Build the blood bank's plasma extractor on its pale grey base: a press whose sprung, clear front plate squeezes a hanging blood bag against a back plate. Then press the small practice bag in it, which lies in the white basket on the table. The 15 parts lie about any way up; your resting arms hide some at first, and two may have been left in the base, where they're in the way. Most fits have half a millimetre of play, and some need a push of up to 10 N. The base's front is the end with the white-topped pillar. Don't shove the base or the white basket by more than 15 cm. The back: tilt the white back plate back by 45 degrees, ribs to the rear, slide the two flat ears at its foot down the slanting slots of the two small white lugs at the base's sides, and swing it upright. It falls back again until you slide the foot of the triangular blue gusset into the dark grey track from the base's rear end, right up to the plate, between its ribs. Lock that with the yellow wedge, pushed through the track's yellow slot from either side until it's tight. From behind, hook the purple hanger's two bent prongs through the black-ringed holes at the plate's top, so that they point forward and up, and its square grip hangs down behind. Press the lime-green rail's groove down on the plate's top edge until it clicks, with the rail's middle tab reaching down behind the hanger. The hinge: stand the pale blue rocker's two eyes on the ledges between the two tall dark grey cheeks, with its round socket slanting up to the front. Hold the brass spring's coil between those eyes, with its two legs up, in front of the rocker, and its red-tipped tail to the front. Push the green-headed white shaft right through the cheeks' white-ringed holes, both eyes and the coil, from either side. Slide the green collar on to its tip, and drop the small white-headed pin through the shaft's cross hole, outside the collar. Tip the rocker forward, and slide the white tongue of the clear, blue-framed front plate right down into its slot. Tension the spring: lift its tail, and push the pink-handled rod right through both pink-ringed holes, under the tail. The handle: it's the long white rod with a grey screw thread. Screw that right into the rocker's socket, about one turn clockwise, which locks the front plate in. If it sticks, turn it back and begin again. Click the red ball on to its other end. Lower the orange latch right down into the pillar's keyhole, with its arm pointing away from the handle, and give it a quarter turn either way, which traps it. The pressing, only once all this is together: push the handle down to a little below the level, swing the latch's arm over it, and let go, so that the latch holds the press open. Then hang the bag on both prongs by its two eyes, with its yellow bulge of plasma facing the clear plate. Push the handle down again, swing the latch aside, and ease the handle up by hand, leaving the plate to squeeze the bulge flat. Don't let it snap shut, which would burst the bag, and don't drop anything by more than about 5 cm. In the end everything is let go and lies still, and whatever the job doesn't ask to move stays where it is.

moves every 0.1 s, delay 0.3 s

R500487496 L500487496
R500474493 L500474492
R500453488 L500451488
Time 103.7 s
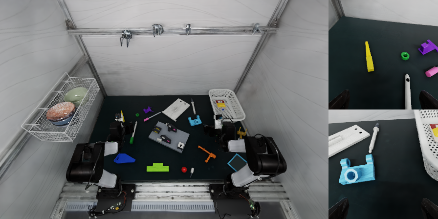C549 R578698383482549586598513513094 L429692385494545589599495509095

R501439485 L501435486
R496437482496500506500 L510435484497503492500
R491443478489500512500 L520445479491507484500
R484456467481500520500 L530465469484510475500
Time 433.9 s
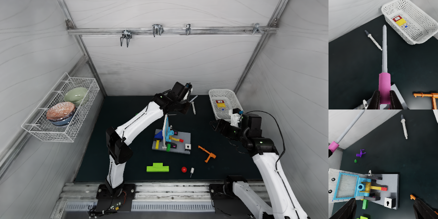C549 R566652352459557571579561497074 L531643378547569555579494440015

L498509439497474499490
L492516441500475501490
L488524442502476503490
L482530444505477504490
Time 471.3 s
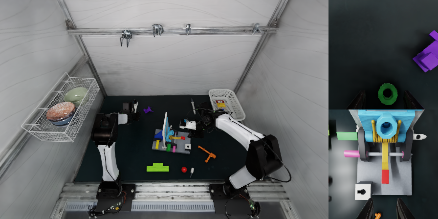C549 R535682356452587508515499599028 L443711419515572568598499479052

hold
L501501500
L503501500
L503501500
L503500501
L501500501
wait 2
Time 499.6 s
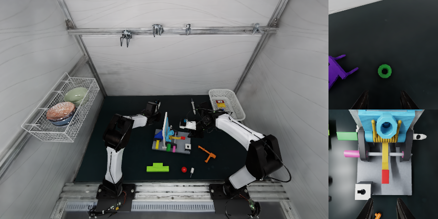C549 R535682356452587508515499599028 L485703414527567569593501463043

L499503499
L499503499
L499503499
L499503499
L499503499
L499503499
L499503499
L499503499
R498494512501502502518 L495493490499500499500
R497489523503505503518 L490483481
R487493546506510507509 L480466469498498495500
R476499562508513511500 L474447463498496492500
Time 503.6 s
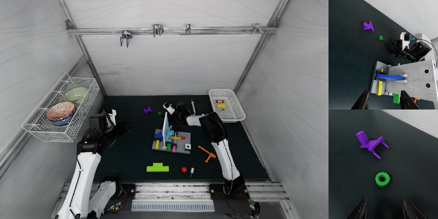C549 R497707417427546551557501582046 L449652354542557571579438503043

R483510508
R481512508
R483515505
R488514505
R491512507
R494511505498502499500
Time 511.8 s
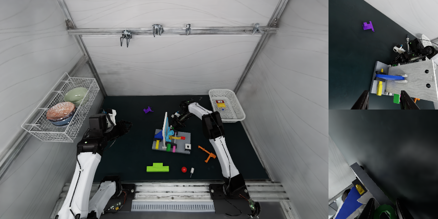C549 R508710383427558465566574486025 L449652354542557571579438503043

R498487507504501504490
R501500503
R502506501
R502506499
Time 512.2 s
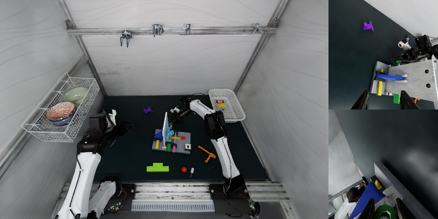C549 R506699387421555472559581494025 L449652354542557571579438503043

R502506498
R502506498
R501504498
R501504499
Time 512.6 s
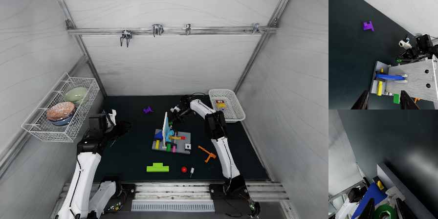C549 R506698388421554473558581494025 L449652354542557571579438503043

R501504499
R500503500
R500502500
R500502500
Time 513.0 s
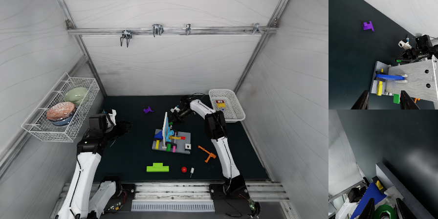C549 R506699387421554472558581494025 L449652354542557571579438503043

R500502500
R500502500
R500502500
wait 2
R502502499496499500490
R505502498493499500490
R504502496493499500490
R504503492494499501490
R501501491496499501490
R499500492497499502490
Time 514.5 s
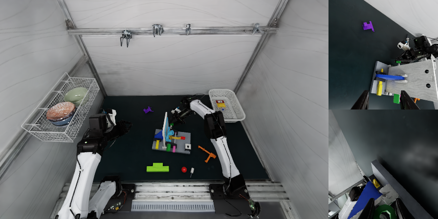C549 R507701386422554469560579489025 L449652354542557571579438503043

R498495498
R498495499
R499495499
R499496499
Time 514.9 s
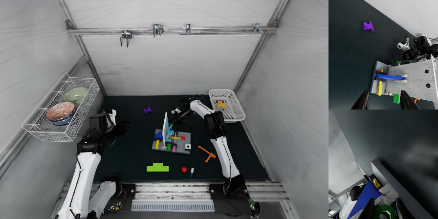C549 R507701386421553469559580488025 L449652354542557571579438503043

R500497500
R500497500
R500497500
R500497500
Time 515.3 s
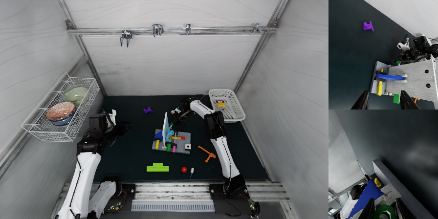C549 R507700386421552468558581488025 L449652354542557571579438503043

R500497501
R500497501
R500497501
R500497501
R500497501
R500498501
R500498501
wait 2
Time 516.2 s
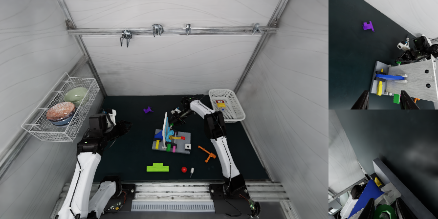C549 R507700385421552468558581488025 L449652354542557571579438503043

hold
R499499499498497500490
R498498498496493500490
R498503496496494500490
R502520488491496498490
R505530480486498495490
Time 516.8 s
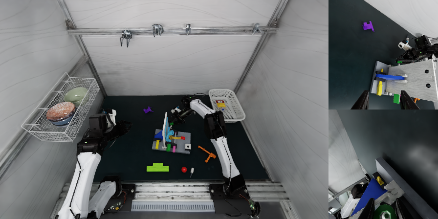C549 R507696387421552469557582491025 L449652354542557571579438503043

R503526484490499496490
R501523487492499497490
R500520488494499498490
R498511491
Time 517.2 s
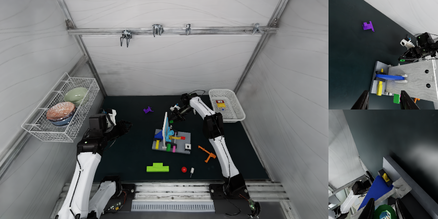C549 R507693387421551466557582493025 L449652354542557571579438503043

R497508491
R496505492
R496504490
R496504490
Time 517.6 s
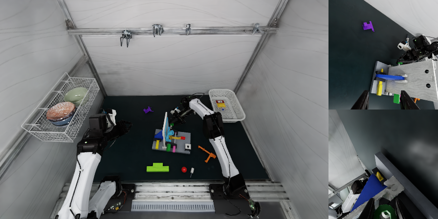C549 R507698384422551463558580489025 L449652354542557571579438503043

R496504490497500499490
R496504490496500499490
R496504490495499498490
R496504490495499498490
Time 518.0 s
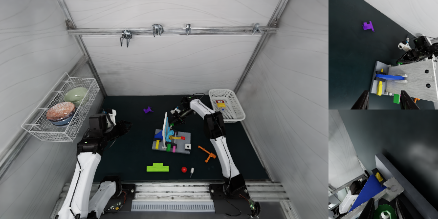C549 R507698384422551465557582492025 L449652354542557571579438503043

R496505490494499498490
R497505490494499498490
R497505490495499498490
R498504494496499499490
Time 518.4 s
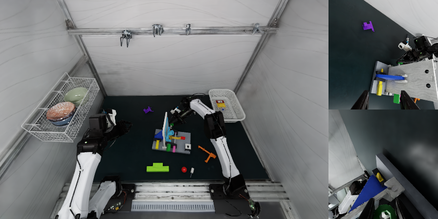C549 R507697384421551465557582492025 L449652354542557571579438503043

R499503498498500499490
R500501501499500500490
R501501504500500500490
R501501504
R501506505497498500490
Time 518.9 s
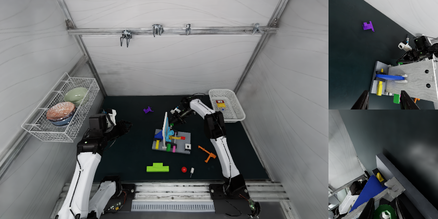C549 R507697384421551465557582492025 L449652354542557571579438503043

R502512505494496500490
R502518504493496501490
R506521498492498500490
R510517491490499498490
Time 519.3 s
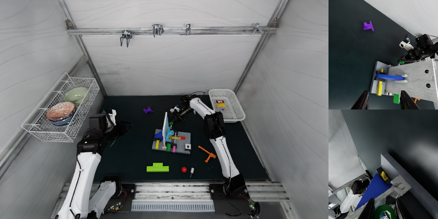C549 R506694385422551465557582493025 L449652354542557571579438503043

R510510494492500498490
R509509497494500499490
R508509498495501499490
R508509499495501499490
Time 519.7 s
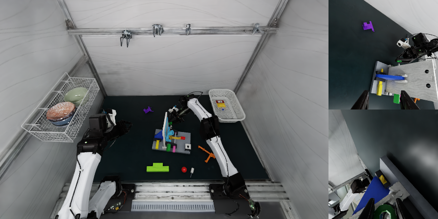C549 R505697386422550461556583494025 L449652354542557571579438503043

R508510499495501499490
R507509498495501499490
R506506498496501498490
R506501498496501498490
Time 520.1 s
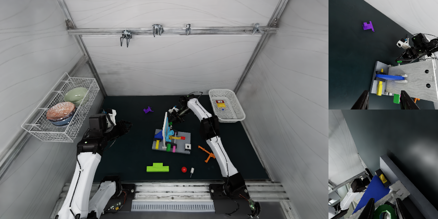C549 R505697385422549461556583493025 L449652354542557571579438503043

R504499498497500499490
R502498497497500499490
R502498495497500499490
R501498495497500498490
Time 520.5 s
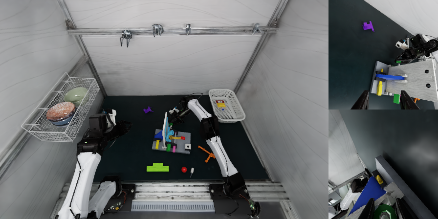C549 R506699386422549460556583492025 L449652354542557571579438503043

R501498495497500498490
R501497495497500499490
R501497495497500499490
R501497495497500499490
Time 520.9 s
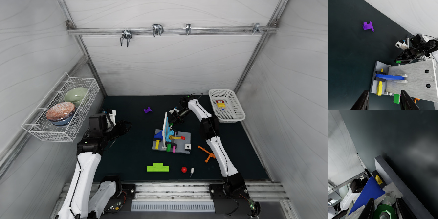C549 R506700386422549460556583492025 L449652354542557571579438503043

R501497496497500499490
R501497496
R501496496
R501497496
R501496496
R501497496
R502497496497500499490
R502498496497500499490
R502498495497500499490
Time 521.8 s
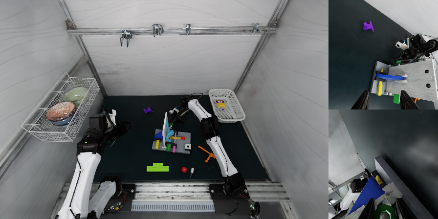C549 R506700386422549460556583492025 L449652354542557571579438503043

R502499494496500498490
R502500494496500498490
R502499495496500498490
R502499495496500498490
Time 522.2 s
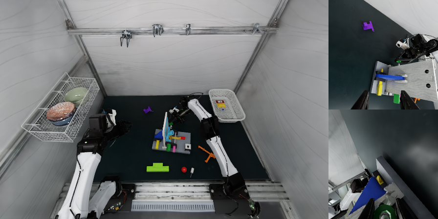C549 R506699386422549461555583493025 L449652354542557571579438503043

R504499493495500499490
R504499493495500499490
R504499493495500499490
R503497494496500499490
R503496495496500499490
R503496495496500499490
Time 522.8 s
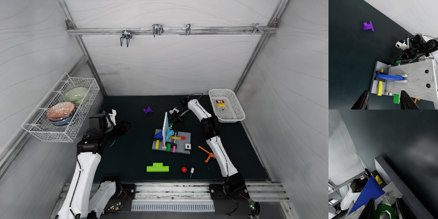C549 R506700386422548460556582491025 L449652354542557571579438503043

R503495495497500499490
R503495495497500499490
R503495495497500499490
R502494496497500499490
R502494496
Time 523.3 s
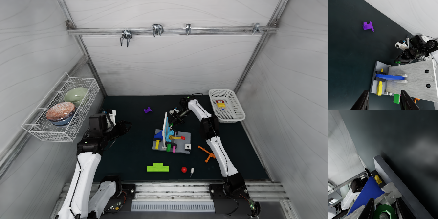C549 R506700385422548460556582491025 L449652354542557571579438503043

R501495496497500499490
R501495495497500499490
R501496495497500499490
R502496496497500499490
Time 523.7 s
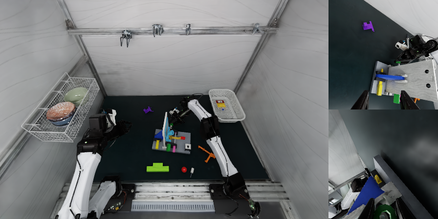C549 R506700385422548460556583491025 L449652354542557571579438503043

R502498495496500499490
R502500495496500498490
R502501495496500498490
R502501495496500498490
R502501495496500498490
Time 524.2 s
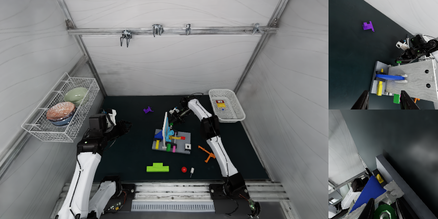C549 R506699385422548460555583491025 L449652354542557571579438503043

R502501495495500498490
R502502494495500498490
R502502494495500498490
R503503494495500498490
R503503494495500498490
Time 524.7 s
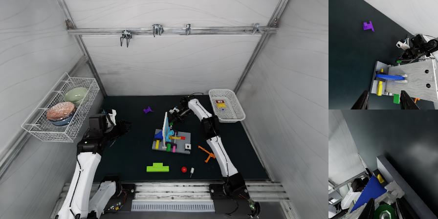C549 R506698386422548461555583492025 L449652354542557571579438503043

R503503494495500498490
R502503494495500498490
R503504490493500498490
R503504490493500498490
R503503491493500498490
R501498494496500499490
R501496495497500500490
R501496495497500500490
R501497495497500500490
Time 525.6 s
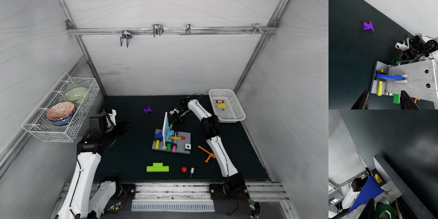C549 R507700385422547459556582489025 L449652354542557571579438503043

R501497495497500500490
R501497495
R501495496
R501494497
R501492499
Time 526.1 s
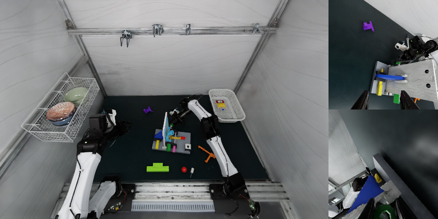C549 R507700384422547459556582488025 L449652354542557571579438503043

R500492499
R500494499
R501497498
R501499498
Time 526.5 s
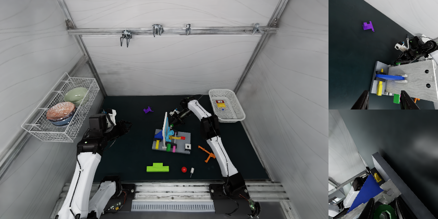C549 R507700384422546458555582488025 L449652354542557571579438503043

R501500498
R501501498
R501501498
R501501498
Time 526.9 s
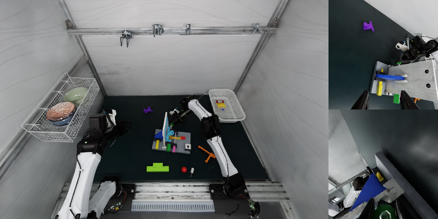C549 R507699384422546459555583488025 L449652354542557571579438503043

R501501498
R501501498
R501501498
R501501498
R501501498
R501501498
R501501498
R501501498501501497490
R500501499503503496490
R499499502508504496490
R499501508514504494490
R496501511515503496490
R495500513514502498490
R493500513512501499490
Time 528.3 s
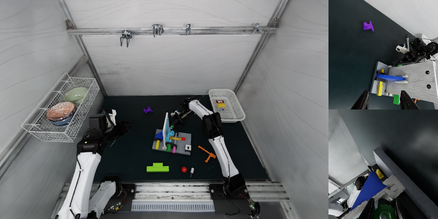C549 R508699380422546459557580482025 L449652354542557571579438503043

R493500513511500500490
R493500513511500501490
R493500513512499501490
R493500513512499501490
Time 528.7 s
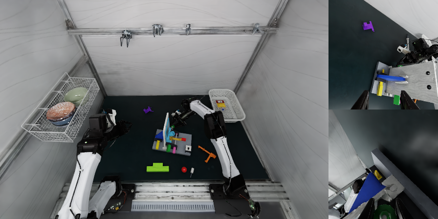C549 R509699380423550461560578483025 L449652354542557571579438503043

R493500513512499502490
R493500513510500503490
R494500513509500503490
R494501513508500504490
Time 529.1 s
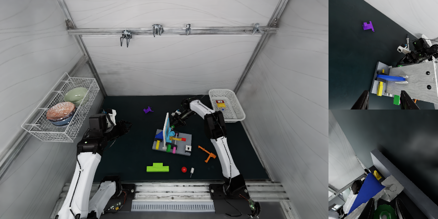C549 R509699380424552462561578484025 L449652354542557571579438503043

R494501512508500504490
R495501511507500504490
R496500509506500503490
R497500506504500502490
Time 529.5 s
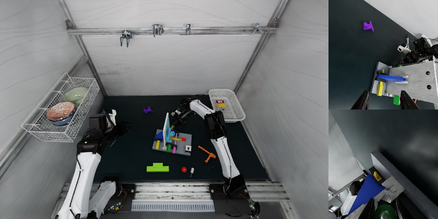C549 R508699380424554463562577486025 L449652354542557571579438503043

R497500505503500502490
R498500503
hold
R500499498
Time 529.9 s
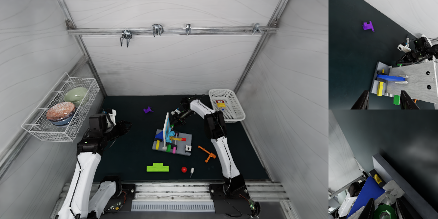C549 R508699383423554466560579490025 L449652354542557571579438503043

R500499497
R500499497
R501500497
R501500498
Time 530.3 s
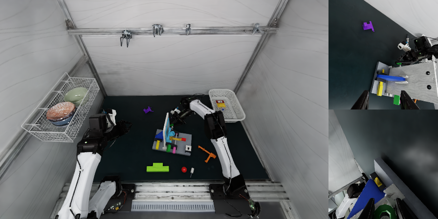C549 R507699384423554467559580492025 L449652354542557571579438503043

R501500498
R501500498
hold
hold
hold
